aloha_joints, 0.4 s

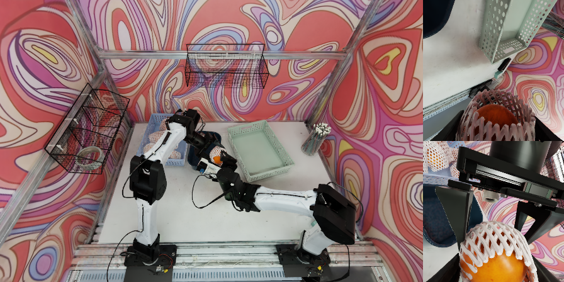R joints 60 95 55 22 47 -47, 324 27 214, 96 21 -20, 27 -45 85, 68. L joints -21 118 112 -73 51 -47, 357 34 205, -16 -77 -62, 44 -61 66, 69. Camera -130 63 885, 63 0 -77, -1 -100 0
[-0.375, 2.064, 1.953, -1.280, 0.894, -0.815, 0.76, 1.055, 1.654, 0.966, 0.377, 0.829, -0.821, 0.74]

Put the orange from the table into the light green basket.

[-0.341, 2.074, 1.962, -1.175, 0.819, -0.833, 0.65, 1.090, 1.625, 0.962, 0.308, 0.862, -0.765, 0.69]
